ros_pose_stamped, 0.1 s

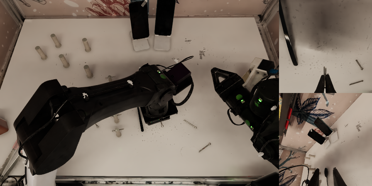R 320 -190 200, 90 32 -28, -5 -58 -81, 25. L 234 -33 59, -1 -13 -99, 28 -95 13, 3. Camera 9 30 700, 44 1 -90, 1 -100 -1
right_pose: {position: {x: 0.3205, y: -0.1905, z: 0.1996}, orientation: {x: -0.757, y: 0.261, z: -0.468, w: 0.374}}
right_gripper: {position: 0.0245}
left_pose: {position: {x: 0.2341, y: -0.0331, z: 0.0592}, orientation: {x: 0.988, y: 0.142, z: -0.014, w: 0.066}}
left_gripper: {position: 0.0029}

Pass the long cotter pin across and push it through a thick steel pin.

right_pose: {position: {x: 0.2802, y: -0.1177, z: 0.1792}, orientation: {x: -0.790, y: 0.168, z: -0.411, w: 0.422}}
right_gripper: {position: 0.0251}
left_pose: {position: {x: 0.2862, y: -0.0202, z: 0.1303}, orientation: {x: 0.923, y: 0.307, z: -0.023, w: 0.232}}
left_gripper: {position: 0.0000}
